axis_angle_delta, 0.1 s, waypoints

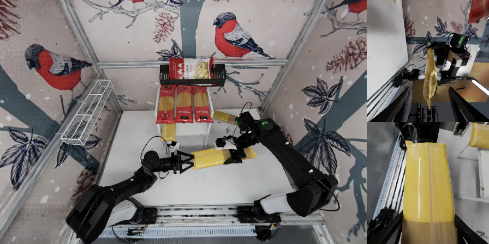R 214 -127 246, -8 57 -82, 99 13 -1, 79. L 189 27 240, 12 -99 2, 2 2 100, 71. Camera -118 58 900, 64 0 -77, -1 -100 -1

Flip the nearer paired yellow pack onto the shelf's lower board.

right position: 0.0 0.0 0.0; rotation: -0.29 0.70 0.65 0.3; gripper: 3.9
left position: 1.0 -3.1 -0.1; rotation: -0.05 -0.44 0.89 1.8; gripper: 7.2
